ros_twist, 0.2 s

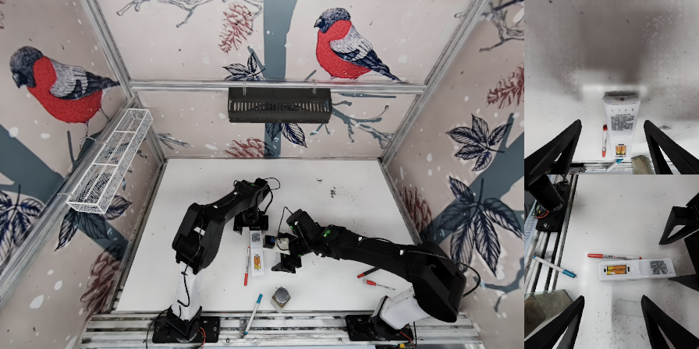R 195 25 93, -1 65 -76, 100 -1 -2, 73. L 318 106 40, -9 -3 -100, 2 -100 3, 81. Camera -99 85 884, 64 -2 -76, -1 -100 2

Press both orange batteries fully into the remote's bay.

right_twist: {linear: {x: 0.001, y: 0.001, z: -0.002}, angular: {x: 0.00, y: 0.00, z: 0.00}}
right_gripper: {position: 0.073}
left_twist: {linear: {x: -0.014, y: 0.017, z: -0.004}, angular: {x: 0.02, y: 0.01, z: 0.01}}
left_gripper: {position: 0.081}
